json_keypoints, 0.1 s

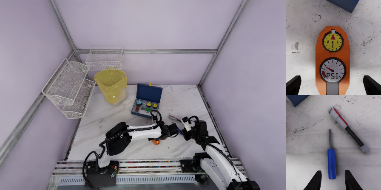R 221 -255 64, 58 26 -77, 42 -91 2, 36. L 198 -50 72, 41 6 -91, 18 -98 1, 93. Camera -128 64 901, 64 -2 -77, -2 -100 2
{"right": {"points": [150.4, -285.8, 156.8, 208.8, -229.7, 64.0, 232.2, -280.2, 64.8]}, "left": {"points": [149.4, -57.6, 181.5, 208.3, -105.5, 72.8, 188.2, 5.3, 71.4]}}

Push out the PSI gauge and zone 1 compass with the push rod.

{"right": {"points": [148.4, -285.5, 141.4, 210.2, -222.4, 55.7, 236.9, -270.4, 57.2]}, "left": {"points": [149.5, -58.2, 179.4, 210.0, -102.1, 69.8, 188.9, 8.8, 71.9]}}
